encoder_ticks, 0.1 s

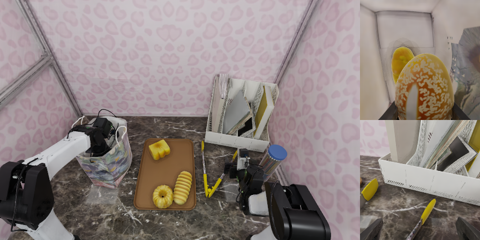R joints -6 90 14 61 -5 -6, 375 -322 97, 97 1 -25, 3 -100 7, 93. L joints -9 98 75 -55 4 0, 351 241 96, 17 -11 -98, -15 -99 8, 53. Camera -91 -45 810, 71 -1 -71, 0 -100 2
1984,3067,2208,2747,1986,1982,93,1951,3168,2903,1417,2096,2048,53

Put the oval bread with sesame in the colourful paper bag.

1984,3067,2208,2747,1986,1982,93,1954,3205,2874,1466,2145,2056,12
